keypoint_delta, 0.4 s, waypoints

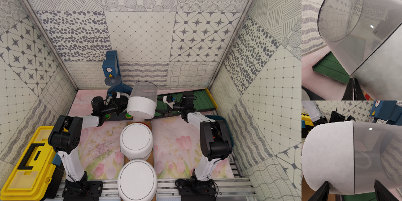R 52 673 515, -98 10 20, 17 -25 95, 73. L -140 718 551, 92 7 39, 39 -24 -89, 3. Camera 889, 1 77 63, 100 -1 0

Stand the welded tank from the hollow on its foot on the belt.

R500504489510550554506450503 L547503503507498479508472489
